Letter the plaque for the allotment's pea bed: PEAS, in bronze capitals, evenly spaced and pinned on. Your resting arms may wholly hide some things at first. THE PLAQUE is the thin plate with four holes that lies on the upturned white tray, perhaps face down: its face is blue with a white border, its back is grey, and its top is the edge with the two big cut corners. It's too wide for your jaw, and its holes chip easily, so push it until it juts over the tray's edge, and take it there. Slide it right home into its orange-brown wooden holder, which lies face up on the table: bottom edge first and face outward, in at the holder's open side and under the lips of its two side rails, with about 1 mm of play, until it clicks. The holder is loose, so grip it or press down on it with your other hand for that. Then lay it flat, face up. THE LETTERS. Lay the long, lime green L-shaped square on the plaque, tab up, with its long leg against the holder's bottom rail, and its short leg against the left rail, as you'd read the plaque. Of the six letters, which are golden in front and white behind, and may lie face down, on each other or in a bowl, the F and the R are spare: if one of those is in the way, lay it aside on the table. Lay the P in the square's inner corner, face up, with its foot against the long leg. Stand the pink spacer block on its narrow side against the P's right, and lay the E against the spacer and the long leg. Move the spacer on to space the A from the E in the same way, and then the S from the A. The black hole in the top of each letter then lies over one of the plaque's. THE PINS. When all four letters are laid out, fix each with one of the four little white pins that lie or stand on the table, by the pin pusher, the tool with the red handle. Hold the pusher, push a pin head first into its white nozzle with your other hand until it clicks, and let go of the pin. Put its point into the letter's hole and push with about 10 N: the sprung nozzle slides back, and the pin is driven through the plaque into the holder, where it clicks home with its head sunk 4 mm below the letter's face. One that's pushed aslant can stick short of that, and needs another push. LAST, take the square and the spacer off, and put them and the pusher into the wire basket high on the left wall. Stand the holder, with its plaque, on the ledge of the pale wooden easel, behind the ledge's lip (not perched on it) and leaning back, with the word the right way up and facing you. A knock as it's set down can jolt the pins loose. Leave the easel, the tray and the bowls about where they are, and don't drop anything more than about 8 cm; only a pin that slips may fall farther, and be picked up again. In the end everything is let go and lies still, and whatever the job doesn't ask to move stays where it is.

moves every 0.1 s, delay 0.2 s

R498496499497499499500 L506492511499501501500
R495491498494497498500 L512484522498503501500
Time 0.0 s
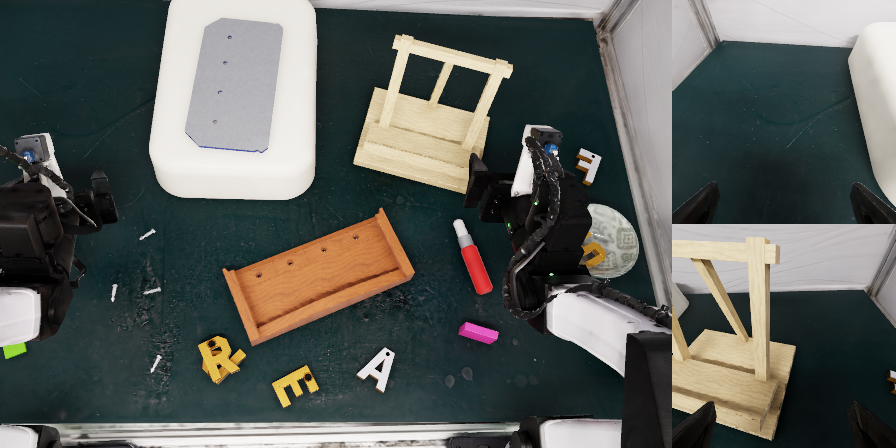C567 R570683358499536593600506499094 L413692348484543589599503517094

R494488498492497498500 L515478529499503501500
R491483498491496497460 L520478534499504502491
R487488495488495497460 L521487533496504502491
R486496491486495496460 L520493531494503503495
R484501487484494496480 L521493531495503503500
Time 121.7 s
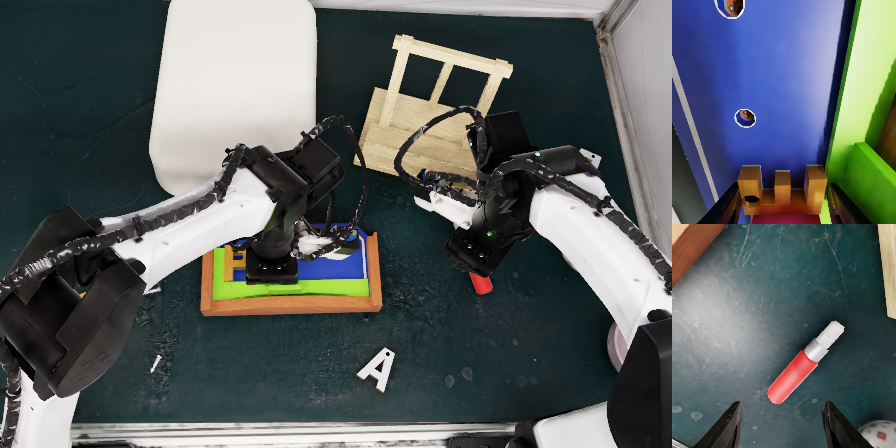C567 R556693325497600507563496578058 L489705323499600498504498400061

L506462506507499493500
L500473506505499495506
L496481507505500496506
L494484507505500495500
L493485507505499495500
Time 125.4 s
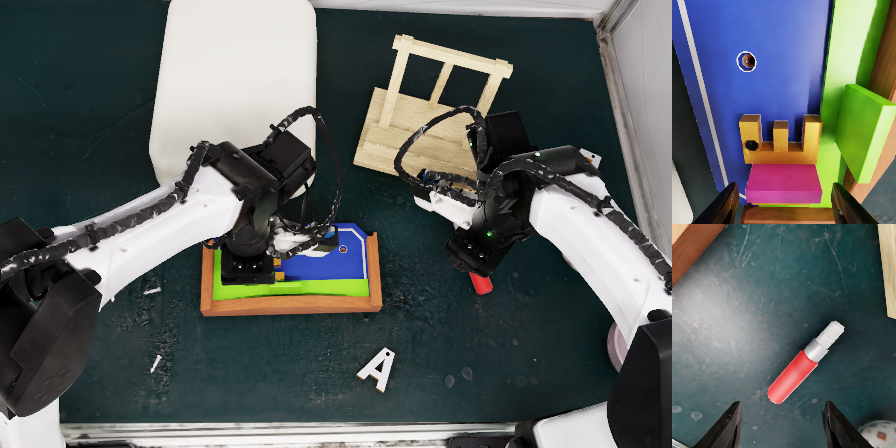C567 R556693325497600507563496578058 L482700322501600500504500400066

L502504500
L501502500
hold
hold
hold
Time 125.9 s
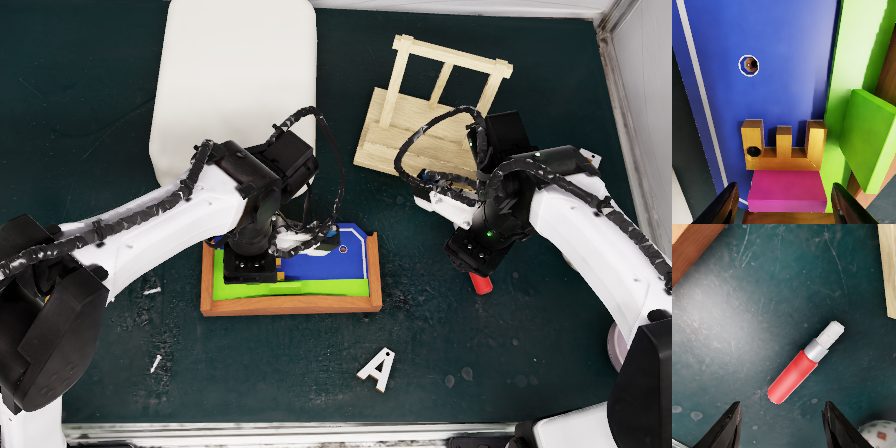C567 R556693325497600507563496578058 L482701323500600499504499400066

hold
L500500499500500500460
L500500500500500500460
L500500500500500500460
L500500500500500500460
L500500500500500500460
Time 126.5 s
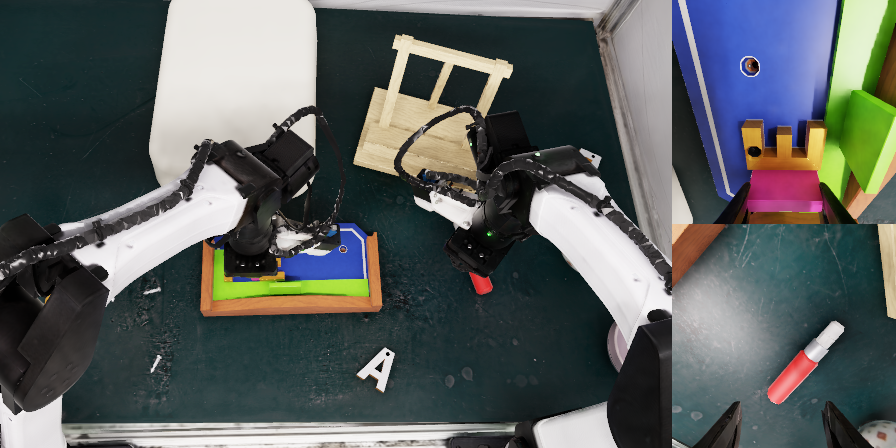C567 R556693325497600507563496578058 L482701323500600499504499400047

L500500500500500500460
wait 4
L500496500
L500492500501500498490
L500485500503500497490
L500478500505500495490
L499470500507500494490
L499464499508500493490
L506458498505500495490
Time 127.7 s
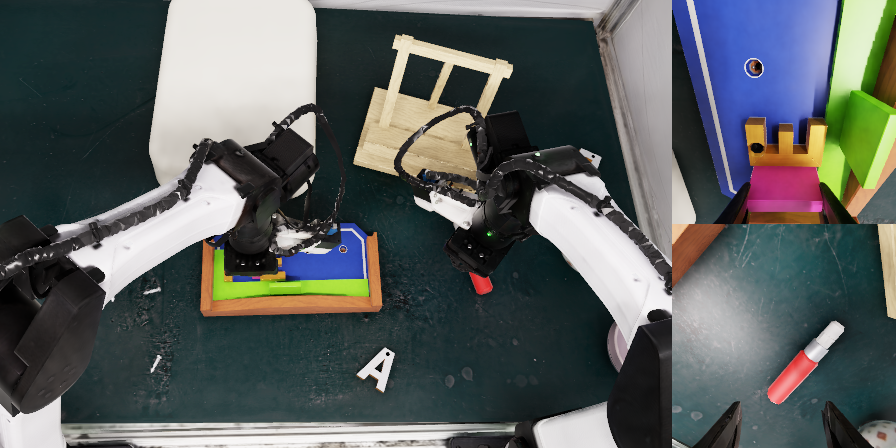C567 R556693325497600507563496578058 L483699323502600501505501400047

L513455496502501498490
L525471498499501500490
L527490497
L521513495494500504490
L510524494494499505490
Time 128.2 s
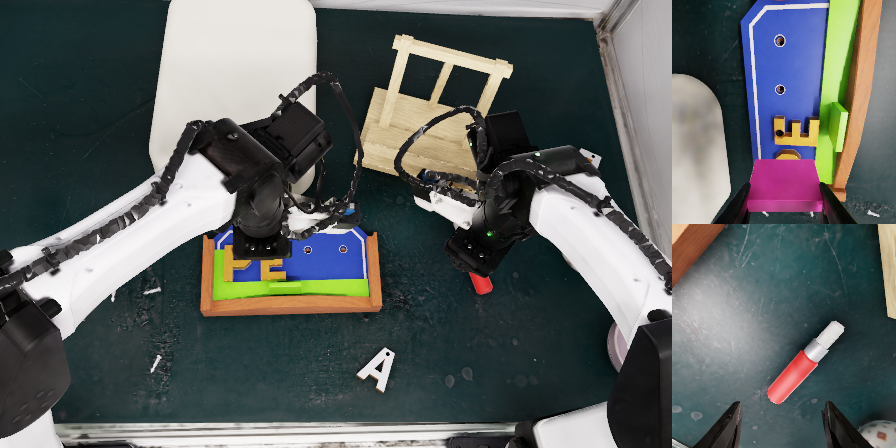C567 R556693325497600507563496578058 L490683326510599510503509400047

L505520497496498503490
L503513499
L504511500
L504513500
L503515499
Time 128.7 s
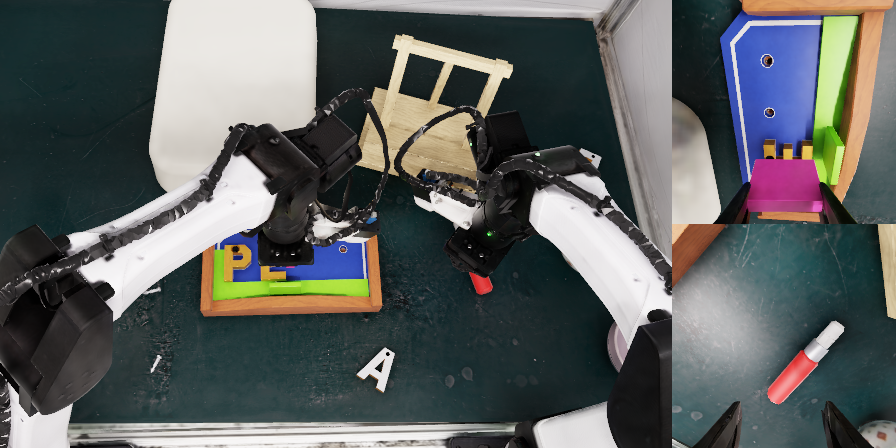C567 R556693325497600507563496578058 L495689324505600504503504400047

L502515499
L502515499
L502514499499500501490
L501511499
L500509499
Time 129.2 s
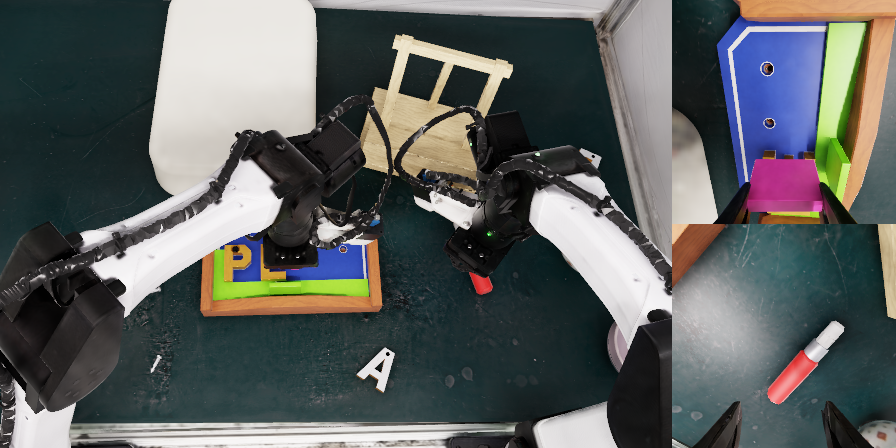C567 R556693325497600507563496578058 L496693325506600504504504400047

L500505499
L500503500
L500503500
L500503500
L500503500
L499503500
L499503499
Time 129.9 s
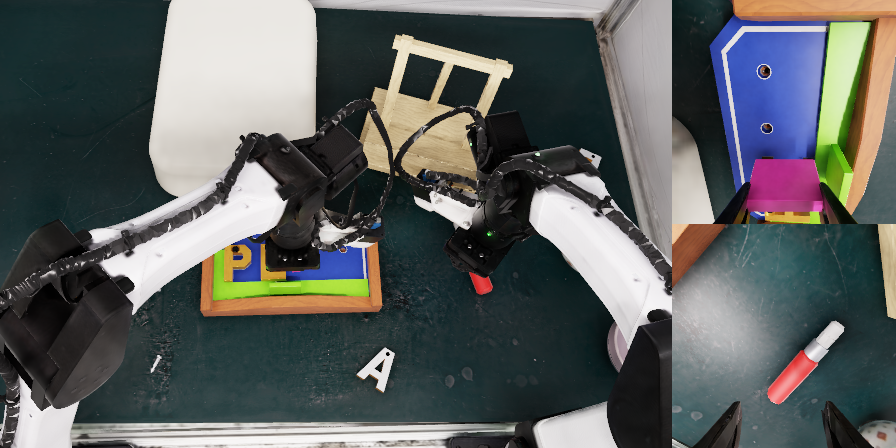C567 R556693325497600507563496578058 L497694325505600504504504400047

L499502499
L498502499
hold
hold
hold
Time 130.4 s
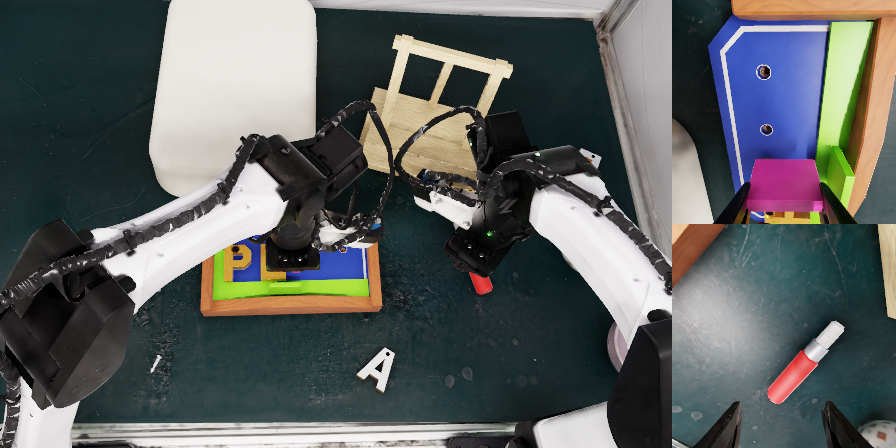C567 R556693325497600507563496578058 L497695324505600504504503400047

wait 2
L499504500499500501490
L498508501
L498511501498500502490
L497512501497500502490
L497511500497500502490
L498509500
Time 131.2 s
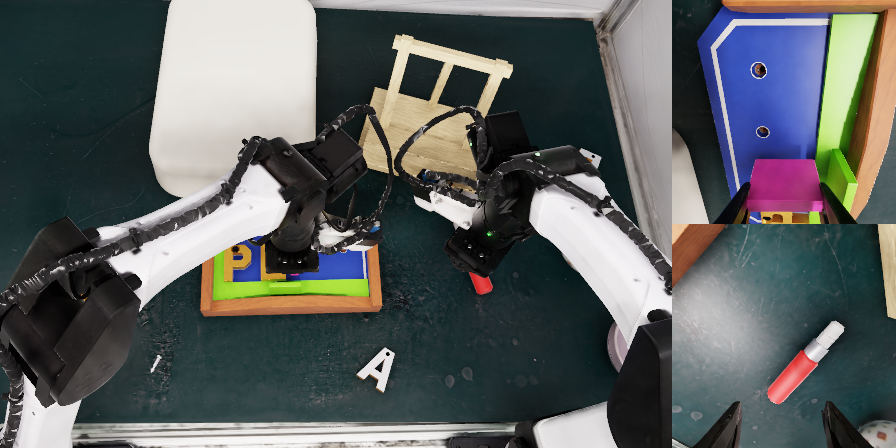C567 R556693325497600507563496578058 L496698324503600502504502400047

L499504501
L499502501
L497502499499501501490
L496502498
L495502498
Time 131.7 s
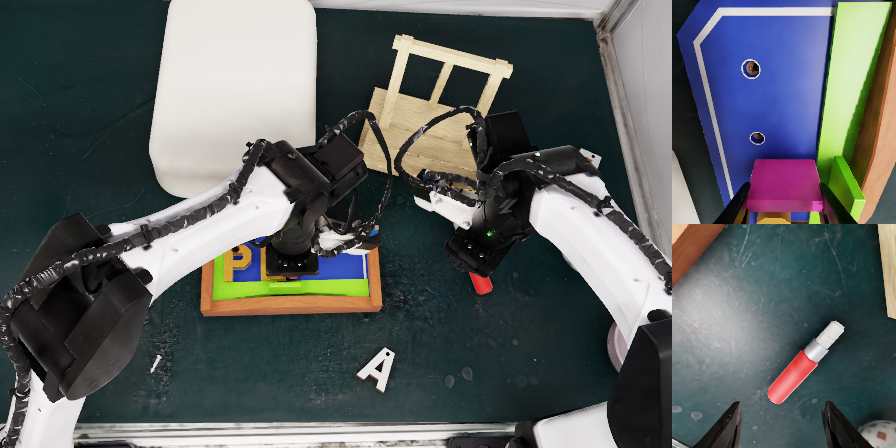C567 R556693325497600507563496578058 L496700324502600501504500400047

L496501499
L498499500
L498498500
L498498501
L498498501
L498498500
L499498500
L498498500
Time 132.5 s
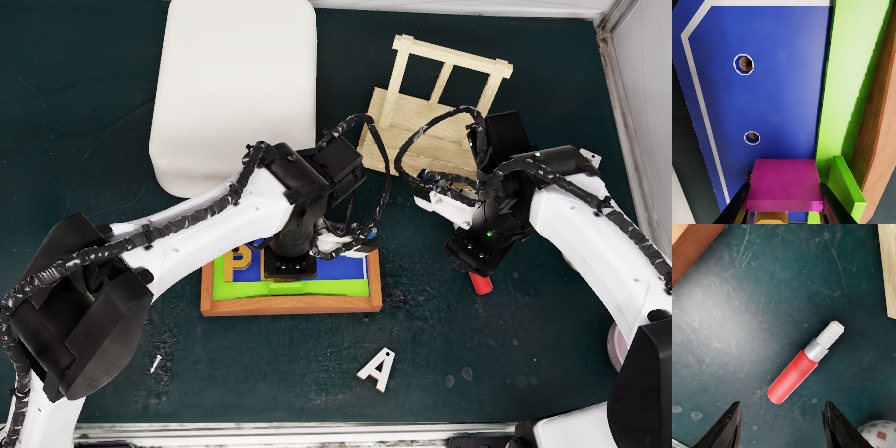C567 R556693325497600507563496578058 L495701323501600500503500400047

L499499500
L499499501
hold
hold
hold
hold
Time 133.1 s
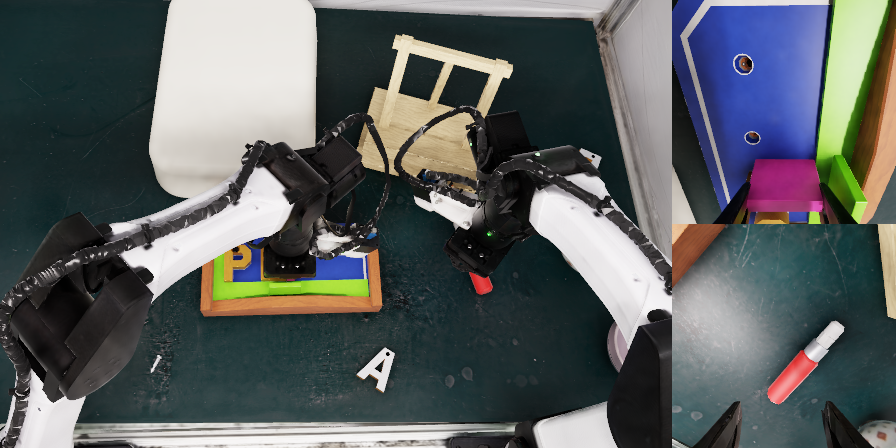C567 R556693325497600507563496578058 L495701323501600500503500400047

hold
hold
L500499499
L500498498
L500499498
L500499498
L500498499
L500499499
L500499499
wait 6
L500499499500500500514
L500499499500500500511
L500499500500500500509
hold
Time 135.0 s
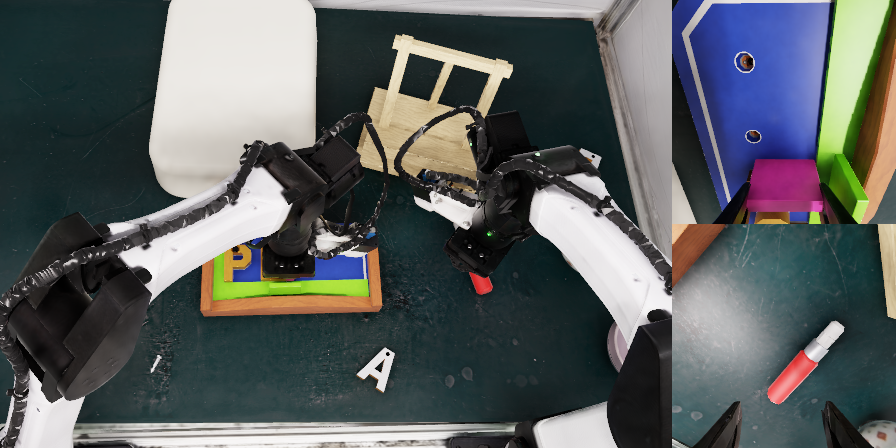C567 R556693325497600507563496578058 L495701323501600500503500400052

L501498501
L501498500
L501498501
L500498502
L500498502
L501498502
L501493502501500499500
L501487502502500498500
R494502493500507501500 L501478502504500496500
R489504485500515502500 L502471502506500494500
R482506474500522502500 L498470502505493494500
R476505469501525503500 L494474501502486495500
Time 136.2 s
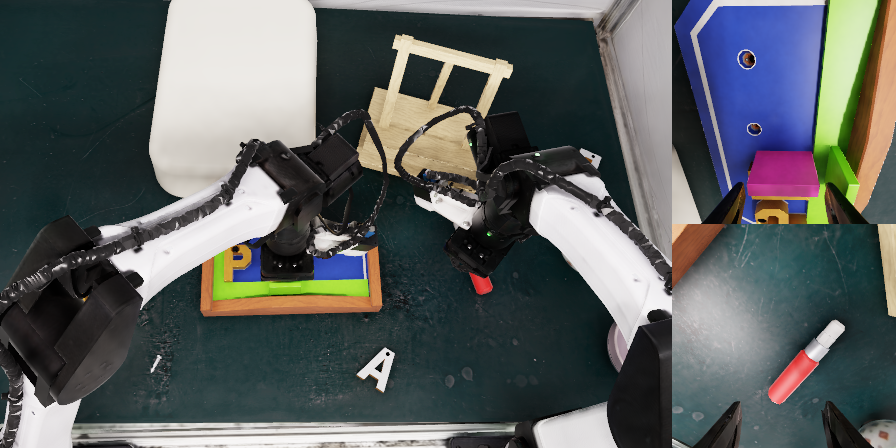C567 R556694324498600507565496576058 L495697323503600502503502400057

R474505468502528503500 L488483499499480496500
R474506468502530503500 L485489499498477497500
R482504480502524503500 L487495499498482498500
R482505481502525503500 L488495499498481497500
R480506479502527503500 L487496499498480497500
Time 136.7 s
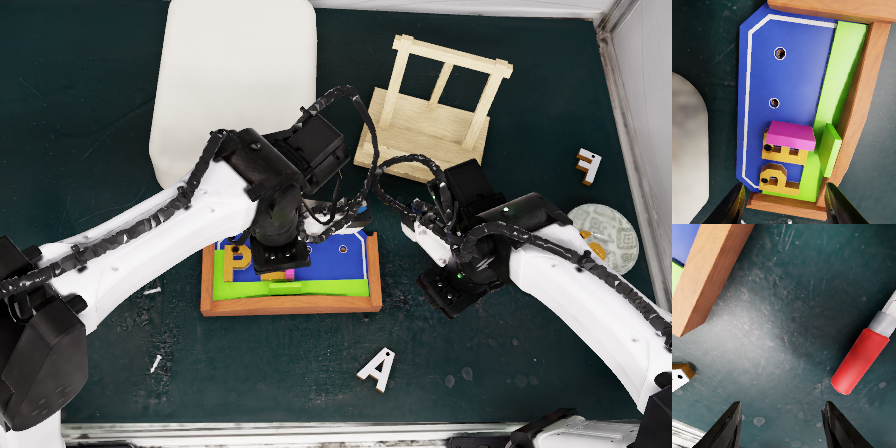C567 R547696310498600507582498558058 L492686323509599508519506402057

R476508472501529503500 L484495499498477496500
R475508471501530503500 L484494500498475495500
R477507475501532504500 L484494501499475495500
R478508478501533504500 L486495501499475494500
R479508481501534504500 L486497502499475494500
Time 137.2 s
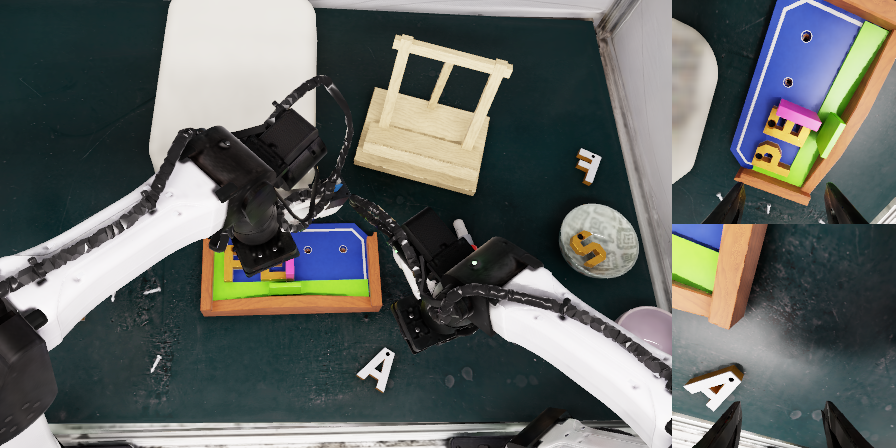C567 R539699298497600507594501534058 L486682323510599510543504410057

R480508484501533504500 L488497503500475494500
R486505491502526503500 L494499505500481495500
R488505494502525503500 L496501505501481495500
R488505496502524503500 L496502506501482495500
R490506496502521503500 L496502505501483496500
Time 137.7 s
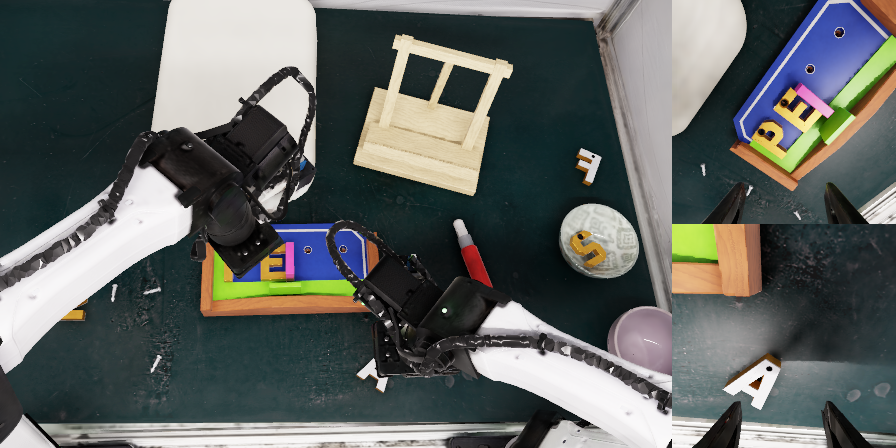C567 R532701290496600506600504502058 L480679322512599512565502424057

R491506497501521502500 L498501507501488497500
R492507499501520502500 L501502507501493498500
R492507499501520502500 L501504506501495499500
R492508500500521502500 L501504506501497499500
R493509500499523502500 L501504506502497499500
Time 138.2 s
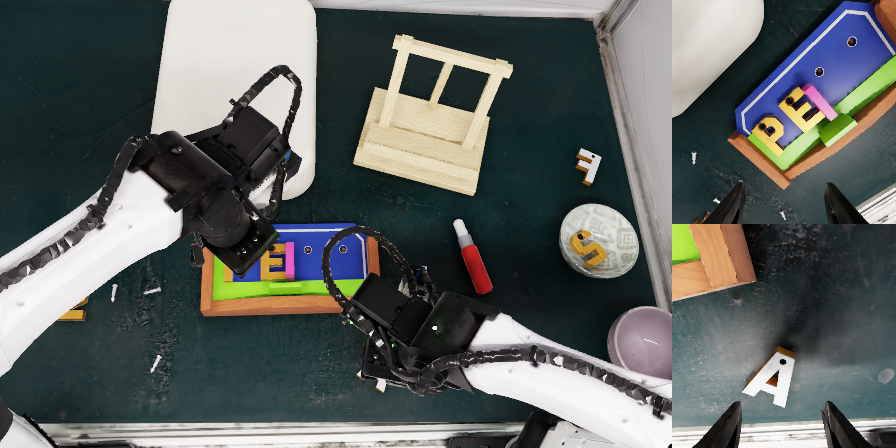C567 R529702287494600507597507479058 L478679321513598513575499434057

R494508501499519501500 L501504505
R495507501499521501500 L500503504
R496507501498523502500 L500502503
R497506501499518501500 L500501502
R498505501499512501500
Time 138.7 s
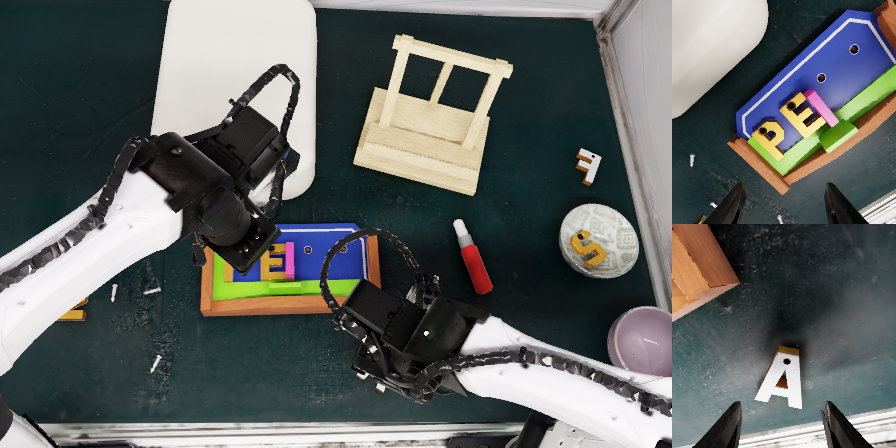C567 R527704287493600507589509456058 L479680322514598515577499436057

R499505501500506500500
R500505500500503499500
R500505500
R501505500
R501504500
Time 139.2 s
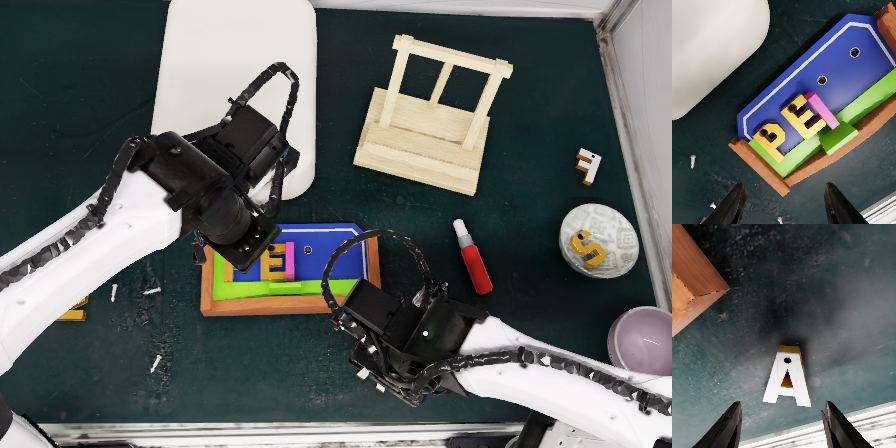C567 R527704287492599506583510445058 L479679323514598516577499436057

R501502501
hold
hold
hold
hold
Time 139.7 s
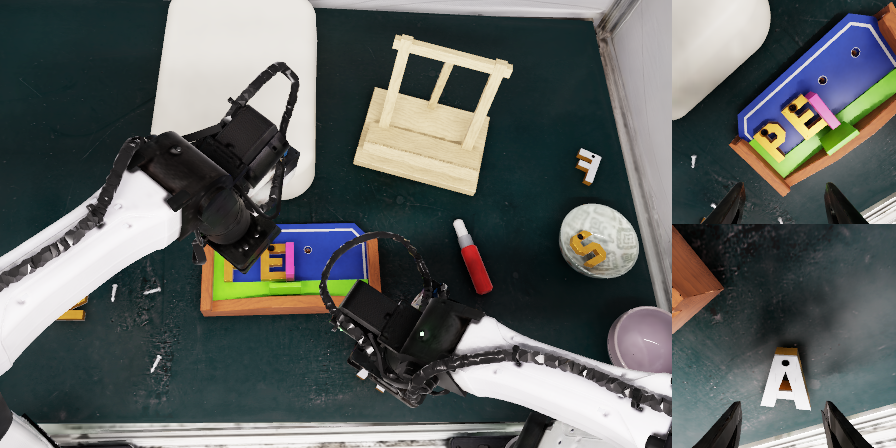C567 R527705287493600506583509444058 L479679323514598516577499436057

hold
hold
hold
R500505500499500498500
R501508500498500496500
R500508500498499496500
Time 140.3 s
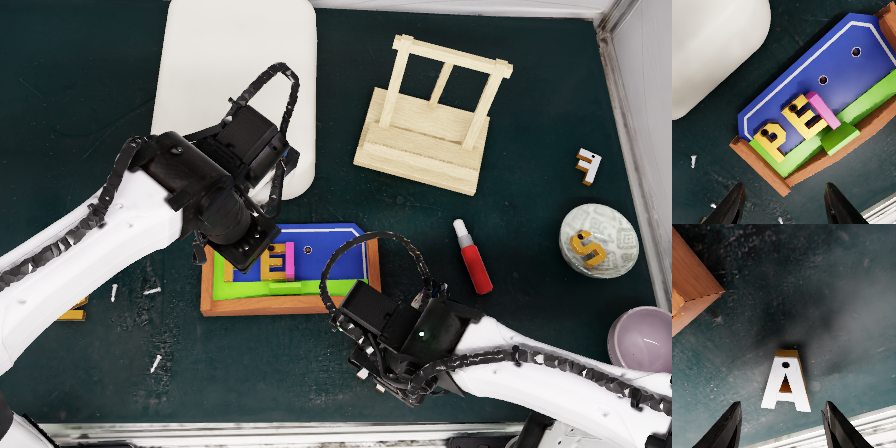C567 R527705287494600507583509445058 L479680323514598516577499436057

R499506501498500497500
R497504502498500498500
R496503503498500498500
R494503504498500498500
R493502504499500499500
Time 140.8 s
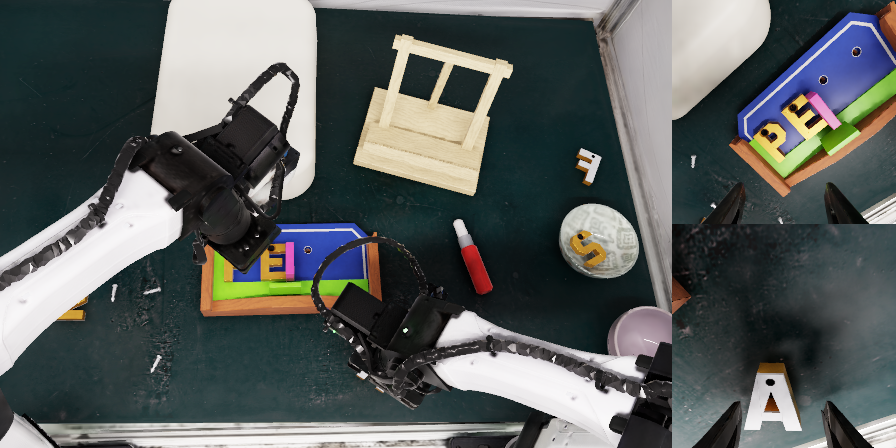C567 R529710286501600502583500444058 L479680323514598516577499436057

R494500504
R494497503
R494496504
R494495504
R494495504
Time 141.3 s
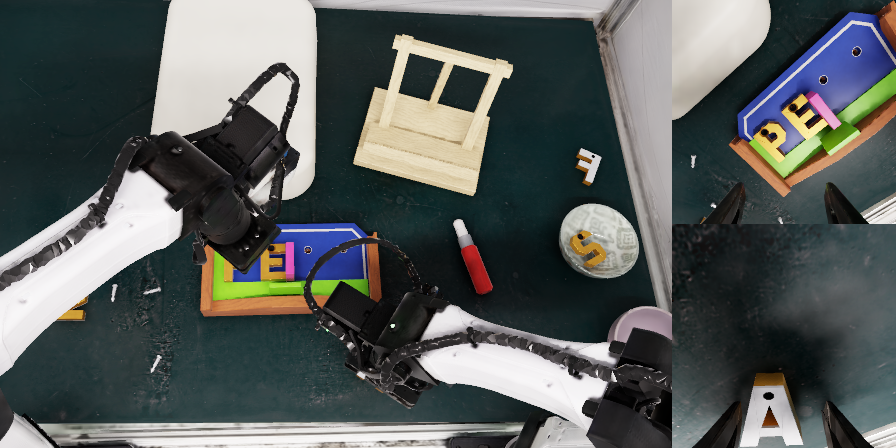C567 R529712286504600500583497444058 L479680323513598515577499436057

R494496504
R496497503
R498498501
hold
hold
hold
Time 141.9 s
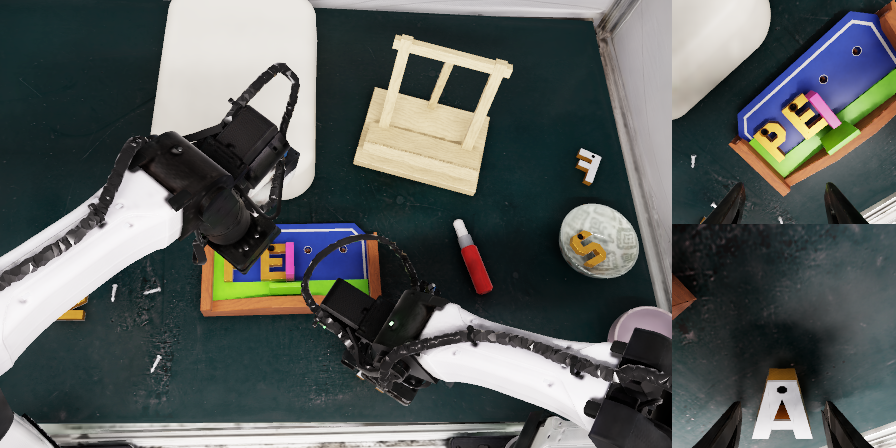C567 R527711287503600501583499444058 L479680323513598515577499436057

hold
hold
R501500499499500500460 L501500499503504494500
R501500499499500499460 L501499497505508488500
R501500499499500499462 L502497496508511482525
R501500499499500500466 L506487499512512477525
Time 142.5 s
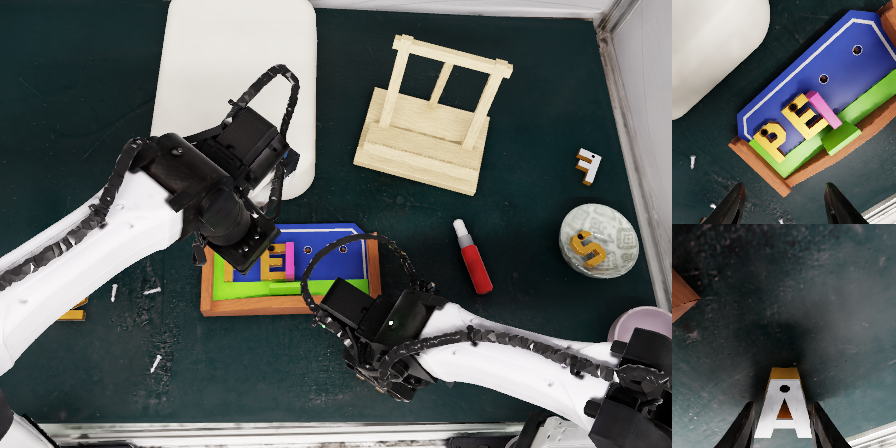C567 R527711287502600502583499444038 L478681322514598515576499436057

R501500499500500500466 L512480502515513474513
R501500499500500500466 L515480502515515473500
R501497498501499502490 L515480501515515473500
R501493499502500504490 L515480500515515473500
R501486499504500507490 L515478499516516473500
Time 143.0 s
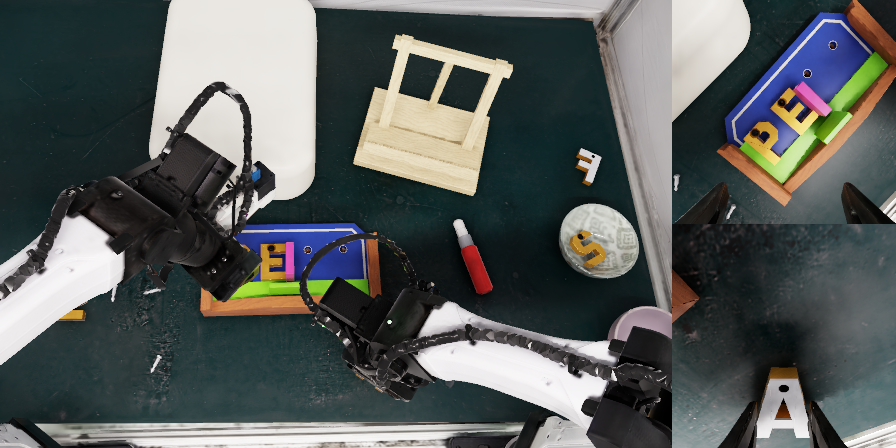C567 R527711287503600501583498444036 L475682318535591521568490427081

R502481498506500510490 L516476499516516473500
R500475500507497515490 L516474498517517472500
R499471503506495518490 L516473497517517472500
R494471506506493521490 L515472495517517472500
R491472509506492522490 L515470495517517472500
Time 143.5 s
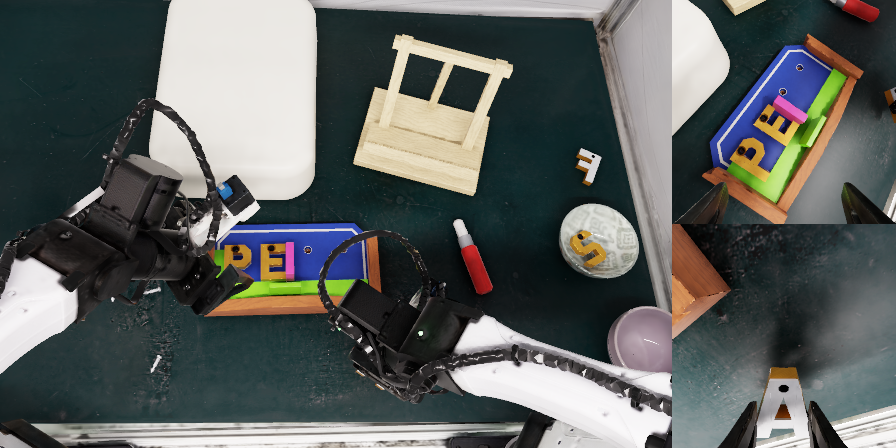C567 R526703288490599508583512446036 L476681316560577524554484418081

R488475508506490523490 L515468494518517473500
R484474510507489524490 L515467493518517473500
R480473512508488525490 L515465492519517473500
R478472514509488526490 L514464491519517472500
R476471515510488527490 L513463490519517472500
